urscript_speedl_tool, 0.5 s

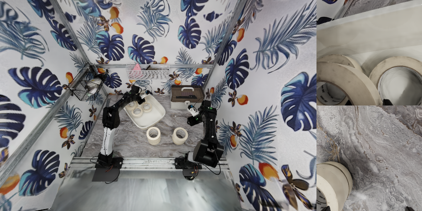R 269 709 422, -18 93 31, 91 4 41, 71. L -153 771 713, 38 77 51, 53 26 -80, 26. Camera 891, 0 77 64, 100 0 0

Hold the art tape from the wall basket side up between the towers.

speedl(in_tool([0.061, -0.103, 0.010, 0.25, -0.05, -0.05]), a=5) # right
rq_move(59) # right
speedl(in_tool([-0.020, 0.073, -0.084, -0.01, 0.26, 0.28]), a=5) # left
rq_move(255) # left
